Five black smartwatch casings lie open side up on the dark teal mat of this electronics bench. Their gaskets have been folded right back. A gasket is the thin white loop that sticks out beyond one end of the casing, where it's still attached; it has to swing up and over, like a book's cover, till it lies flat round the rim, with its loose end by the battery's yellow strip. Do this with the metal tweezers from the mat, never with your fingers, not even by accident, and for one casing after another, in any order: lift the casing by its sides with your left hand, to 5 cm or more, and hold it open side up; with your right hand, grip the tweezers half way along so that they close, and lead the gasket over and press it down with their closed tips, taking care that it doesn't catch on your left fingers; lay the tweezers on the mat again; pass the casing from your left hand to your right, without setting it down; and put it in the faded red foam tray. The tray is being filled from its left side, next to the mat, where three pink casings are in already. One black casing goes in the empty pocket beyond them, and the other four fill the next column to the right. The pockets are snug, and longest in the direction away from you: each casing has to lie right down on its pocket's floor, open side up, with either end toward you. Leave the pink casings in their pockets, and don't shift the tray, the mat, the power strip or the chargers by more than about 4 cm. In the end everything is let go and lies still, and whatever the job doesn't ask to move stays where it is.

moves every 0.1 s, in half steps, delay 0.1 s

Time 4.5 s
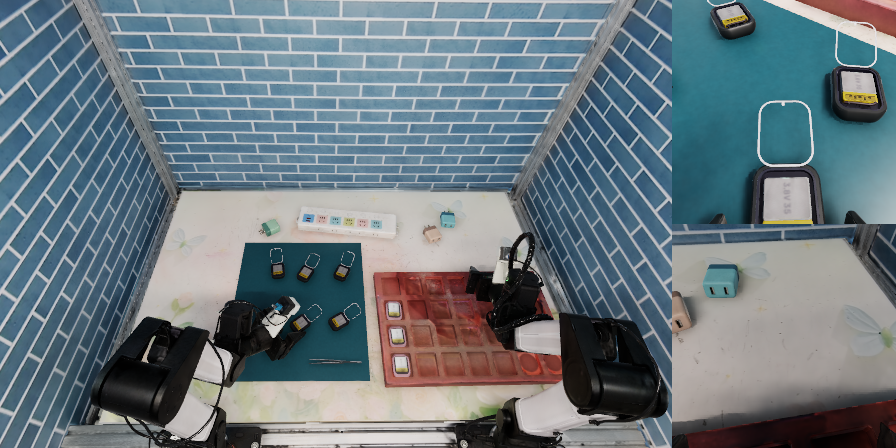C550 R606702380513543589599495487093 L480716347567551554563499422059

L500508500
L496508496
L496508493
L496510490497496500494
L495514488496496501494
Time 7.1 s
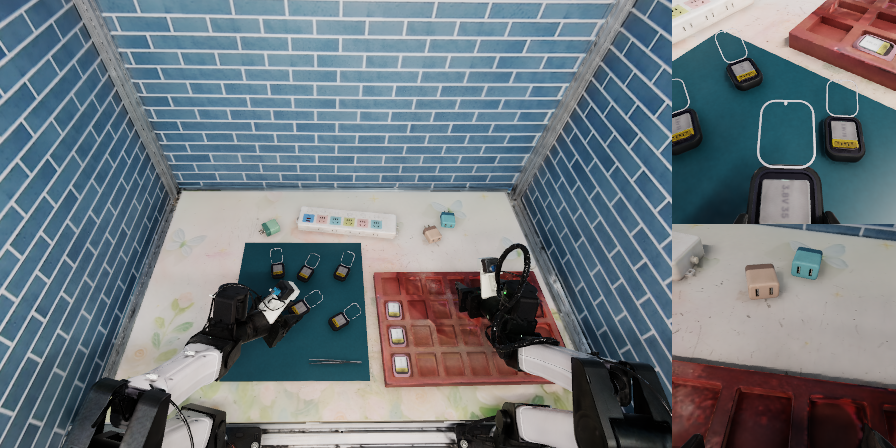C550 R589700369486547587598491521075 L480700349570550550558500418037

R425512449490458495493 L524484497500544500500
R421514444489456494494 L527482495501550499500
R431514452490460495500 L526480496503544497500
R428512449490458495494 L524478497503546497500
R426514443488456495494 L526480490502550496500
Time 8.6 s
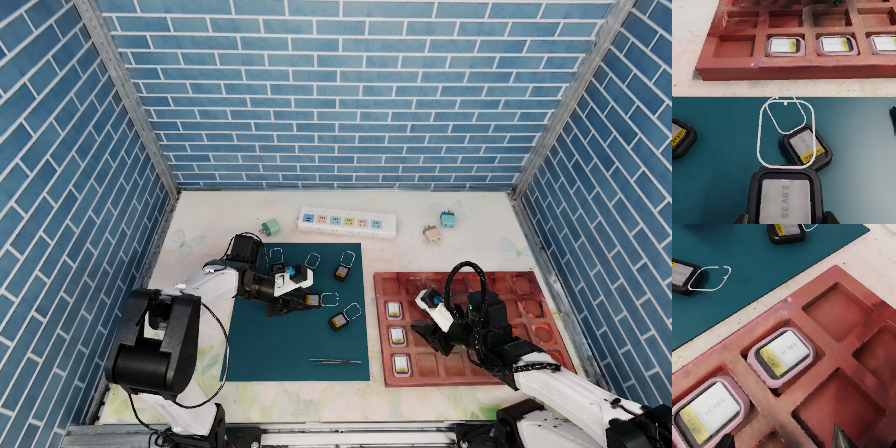C550 R552703345439560552560492579047 L488697353584554505505502400037

R432490456496460498493 L508482491496506490500
R429494453493458498494 L509482492496506490500
R437492459494462500500 L507484493498504491500
R435490456494460500493 L504490496
R433488455496460498494 L502494496
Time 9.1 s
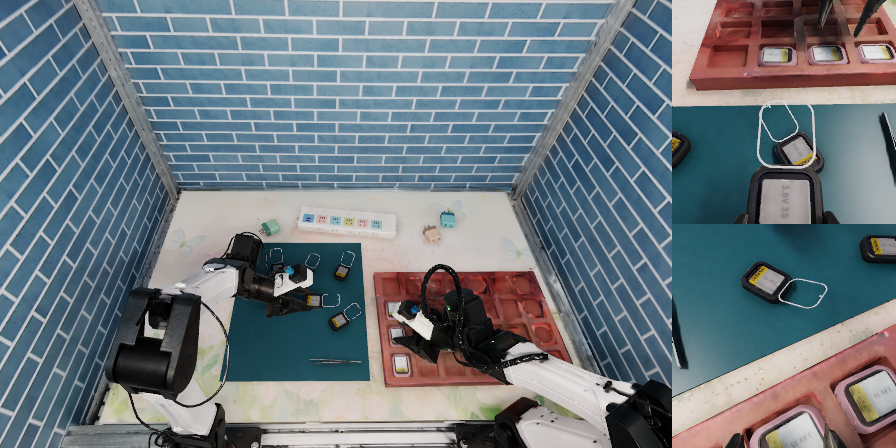C550 R539703337430563534540495592038 L489696352586551503503501400037

R436490455496462498500
R444490461497466500494
R454492466496470501494
R458492468496474501500
R462490472496476501500
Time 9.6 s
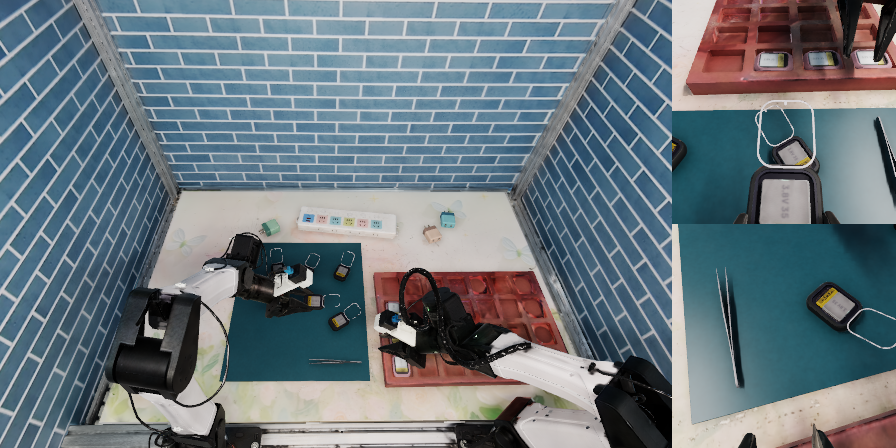C550 R529704331427566518521496598028 L489695352587550502502500400037

R468488475497480503500
R471490480499482501500
R474490480499484501500
R476490482499484501500
R476490482497484503500
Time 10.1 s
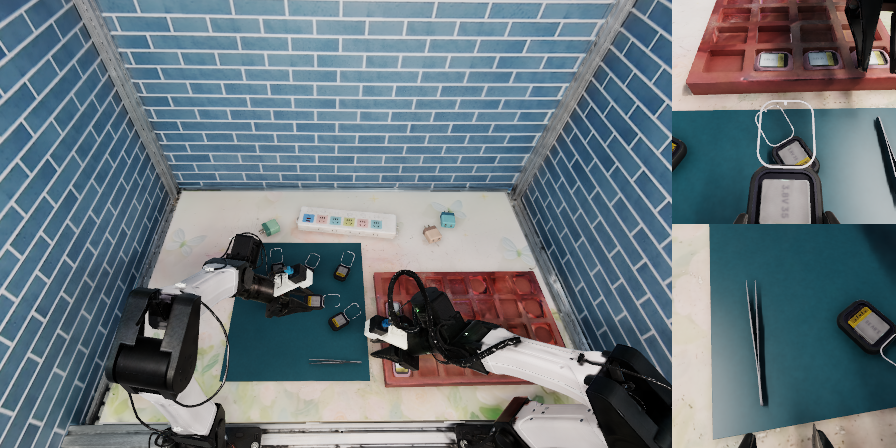C550 R524703327426566510511497599028 L489695352587550502502500400037

R478490482497484503500
R483492483497486503500
R485490486497490503500
R488490489497492503500
R489490491499492501500
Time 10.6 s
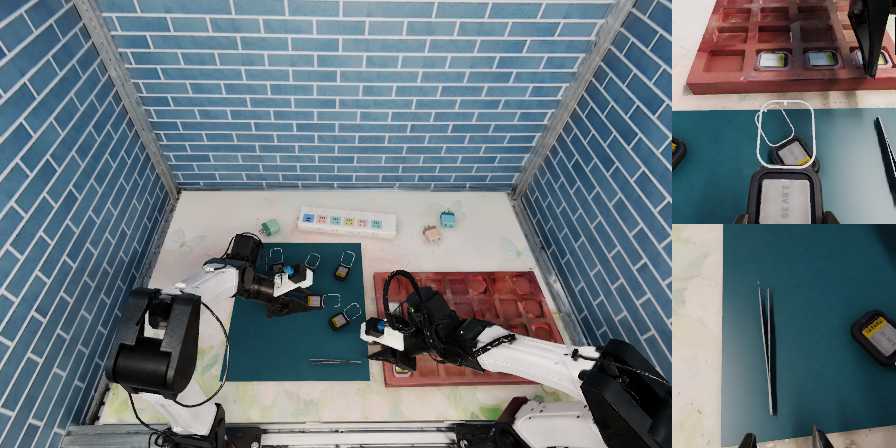C550 R523704326426567507507498600028 L489695352587550502502500400037

R489490491499492501500
R491490490497492503500
R493492493497494503500
R498498494
R499500496
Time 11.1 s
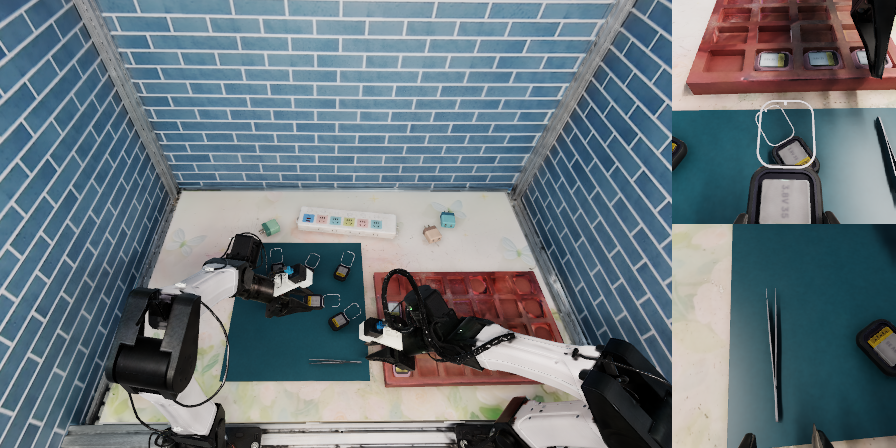C550 R522702325425566504505499600028 L489695352587550502502500400037

hold
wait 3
R491504502
R483508502
R462520502503500500500
R444526507504500502500
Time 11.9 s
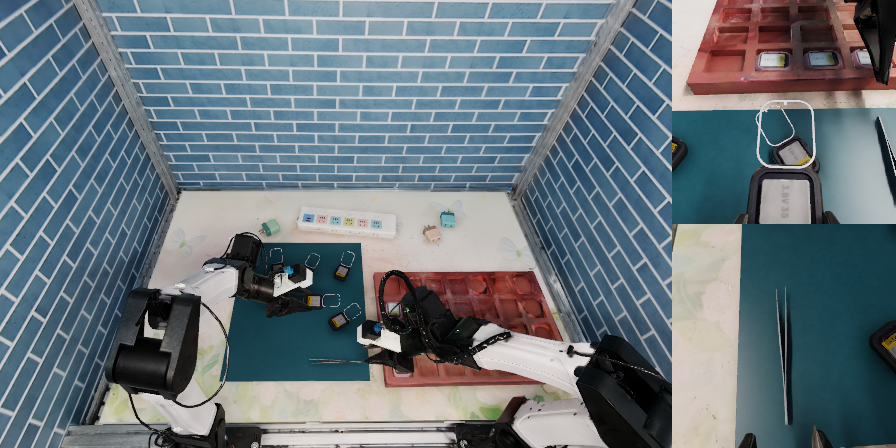C550 R520705323426567500501501600028 L489695352587550502502500400037

R430530511505502503500
R422530518507504505500
R424526522508506506500
R429522525509508508500
R446516526508510509500
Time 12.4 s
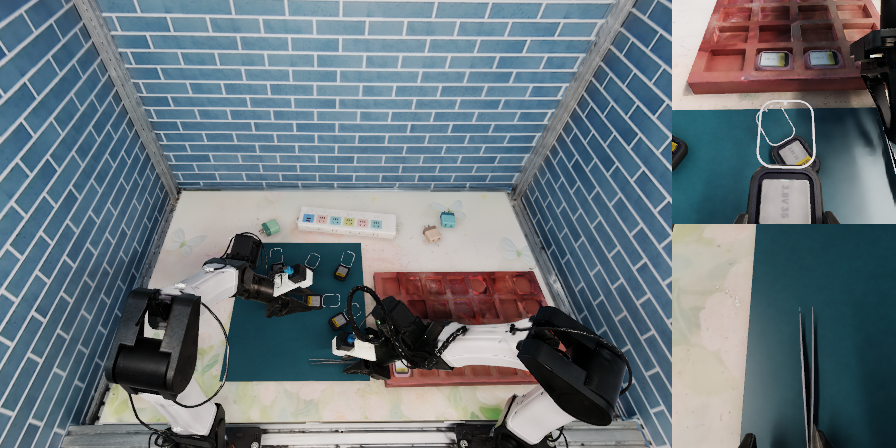C550 R507714321427568496496502600028 L489695352587550502502500400037

R459512523507510507500
R472510522507510507500
R478508520507510505500
R486506518505508503500
R489504518505508503500
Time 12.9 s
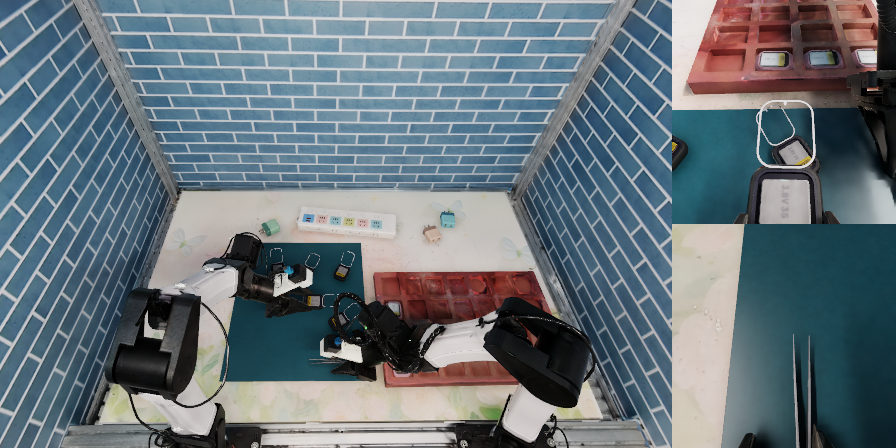C550 R501717322426567497497501600028 L489695352587550502502500400037

R493500517504508504500
R495500515503508503500
R496500514503508503494
R498502513503508500494
R498502513503508500487
